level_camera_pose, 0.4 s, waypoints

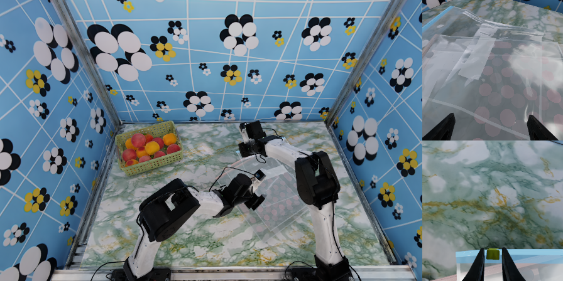R 153 840 639, -19 82 54, 94 0 34, 19. L 181 831 425, 68 53 50, 59 0 -81, 82. Camera 884, -1 77 64, 100 1 0
R538710410481582554594500534019 L545708356568553550559500419082

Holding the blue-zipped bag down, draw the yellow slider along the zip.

R538715411483585550594499533005 L548709360567557547558500418083
